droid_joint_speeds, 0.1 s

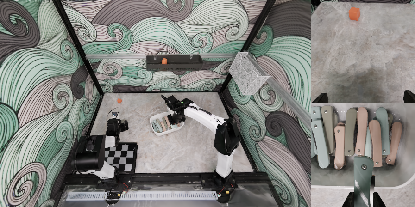R joints 37 110 95 -63 4 17, 336 -64 125, 20 7 -98, 34 -94 0, 23. L joints 4 89 24 34 -3 -3, 379 332 63, 85 9 -52, 11 -99 1, 93. Camera -125 58 876, 64 0 -76, -1 -100 -1

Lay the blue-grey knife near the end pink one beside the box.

[0.00, 0.00, 0.00, 0.00, 0.00, 0.00, 1.00, 0.00, 0.00, 0.00, 0.00, 0.00, 0.00, 0.00]
